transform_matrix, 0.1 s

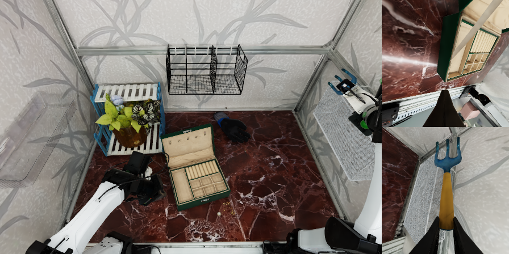R 284 -463 461, 64 -58 -51, 12 -57 81, 24. L 187 164 122, 14 -50 -85, 40 -76 51, 0. Camera -123 56 885, 64 0 -77, -1 -100 -1
right matrix: 0.762 0.124 0.636 0.284 0.578 -0.572 -0.582 -0.463 0.291 0.811 -0.508 0.461; gripper: 0.024
left matrix: 0.906 0.400 0.141 0.187 0.414 -0.761 -0.500 0.164 -0.093 0.511 -0.854 0.122; gripper: 0.000

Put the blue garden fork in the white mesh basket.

right matrix: 0.760 0.128 0.637 0.284 0.581 -0.573 -0.578 -0.464 0.290 0.810 -0.510 0.461; gripper: 0.000
left matrix: 0.906 0.400 0.140 0.187 0.413 -0.760 -0.501 0.163 -0.094 0.512 -0.854 0.122
